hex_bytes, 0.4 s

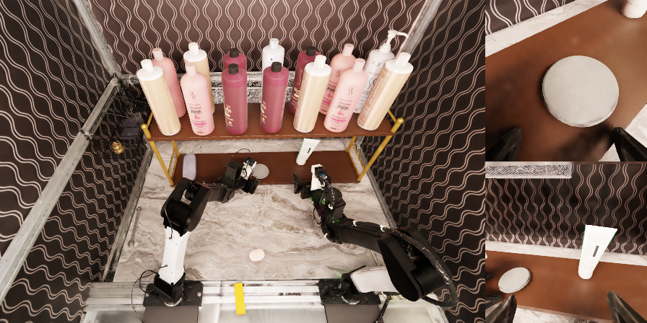R 242 717 506, -19 9 98, 98 0 19, 92. L 23 865 596, 51 57 64, 79 -1 -62, 90. Camera 907, -1 78 63, 100 2 0

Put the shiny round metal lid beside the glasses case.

8087F27F780580D7F40017FC7FE804800800800048
